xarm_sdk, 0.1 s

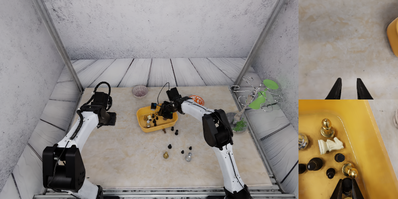R 497 -5 36, 27 52 -81, 96 -9 27, 17. L 370 278 144, 42 -3 -91, -7 -100 0, 23. Camera -122 55 887, 66 1 -76, 0 -100 -1
right.set_servo_cartesian([497.2, -5.5, 35.5, 161.6, -31.7, 94.7])
right.set_gripper_position(152)
left.set_servo_cartesian([369.9, 278.5, 143.6, -179.7, -24.7, -4.2])
left.set_gripper_position(206)

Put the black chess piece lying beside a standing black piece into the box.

right.set_servo_cartesian([500.1, -4.9, 40.4, 161.3, -32.5, 95.1])
right.set_gripper_position(0)
left.set_servo_cartesian([370.0, 278.5, 143.6, -179.7, -24.8, -4.2])
left.set_gripper_position(211)
